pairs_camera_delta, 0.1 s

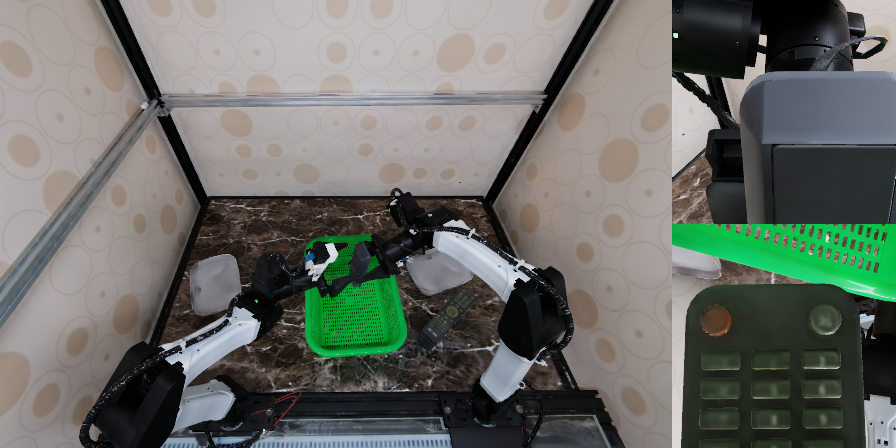R 56 117 760, -80 52 28, 36 81 -46, 47. L 30 86 707, 92 -31 23, 39 82 -43, 74. Camera 881, 1 -65 -76

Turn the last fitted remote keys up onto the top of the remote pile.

R: position x=+33 y=-3 z=-5 rotation rx=+3.2 ry=+4.2 rz=-2.2 grip=-45 | L: position x=-35 y=+19 z=+1 rotation rx=-3.2 ry=-3.3 rz=+0.2 grip=+1
